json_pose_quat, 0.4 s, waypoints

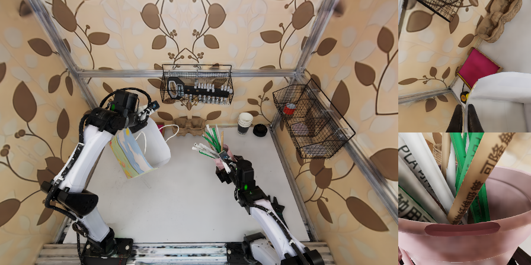R 329 -203 186, 86 29 -42, 45 -83 34, 90. L 429 187 369, 75 2 -66, -55 -53 -64, 5. Camera -122 -94 898, 67 3 -74, 4 -100 0
{"right": {"position": [0.329, -0.203, 0.186], "rotation": [0.013, 0.791, 0.294, 0.537], "gripper": 0.090}, "left": {"position": [0.429, 0.187, 0.369], "rotation": [0.206, -0.801, 0.437, -0.354], "gripper": 0.005}}

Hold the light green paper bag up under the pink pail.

{"right": {"position": [0.217, -0.166, 0.209], "rotation": [0.192, 0.736, 0.426, 0.489], "gripper": 0.085}, "left": {"position": [0.412, 0.153, 0.311], "rotation": [0.269, -0.689, 0.644, -0.197], "gripper": 0.000}}
